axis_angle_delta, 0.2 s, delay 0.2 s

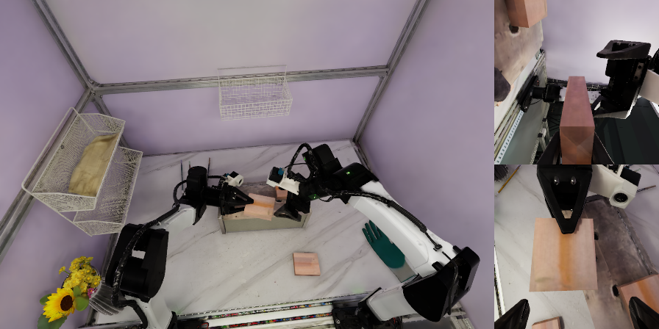R 300 -64 262, 19 63 -75, 95 -31 -2, 91. L 316 31 227, -27 -96 -2, 9 -4 100, 21. Camera -50 55 882, 63 -4 -78, -8 -100 -2

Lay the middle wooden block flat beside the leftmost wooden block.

right position: -0.5 1.3 1.7; rotation: 0.68 -0.29 0.67 5.2; gripper: 9.2
left position: 0.2 -0.2 1.0; rotation: -0.08 -0.83 0.54 4.7; gripper: 0.0
